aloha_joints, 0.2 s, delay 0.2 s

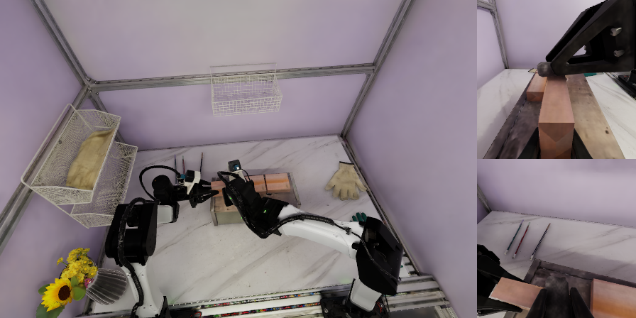R joints 52 103 78 -3 32 18, 381 57 230, 87 27 -41, 28 -96 -4, 22. L joints -3 118 54 69 85 -5, 383 120 176, 4 -100 0, -100 -4 0, 21. Camera -50 55 882, 63 -4 -78, -8 -100 -2
[-0.051, 2.062, 0.945, 1.213, 1.489, -0.091, 0.22, 0.911, 1.793, 1.357, -0.057, 0.566, 0.321, 0.24]

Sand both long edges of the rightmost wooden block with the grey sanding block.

[-0.051, 2.062, 0.945, 1.213, 1.489, -0.091, 0.00, 0.914, 1.794, 1.375, -0.132, 0.592, 0.327, 0.00]
